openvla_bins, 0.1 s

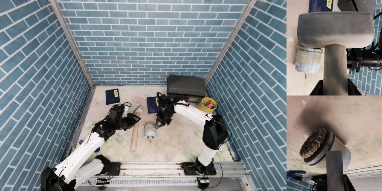R 106 207 831, -37 71 59, 77 59 -23, 24. L -37 155 739, 69 2 73, 57 -64 -52, 29. Camera 897, 1 -64 -77

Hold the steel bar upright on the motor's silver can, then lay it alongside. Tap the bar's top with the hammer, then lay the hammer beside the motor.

132 130 130 136 130 120 0 126 131 137 131 118 134 0
